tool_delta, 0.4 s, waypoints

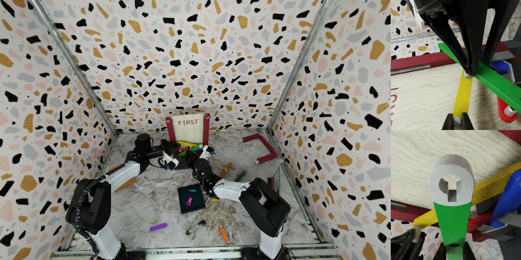R -50 683 473, -42 16 89, 42 91 4, 16. L -105 649 493, 87 22 45, -24 97 -3, 8. Camera 865, -2 73 68, 100 2 0

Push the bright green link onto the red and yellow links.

R504503503499501499485 L500500500500500500492
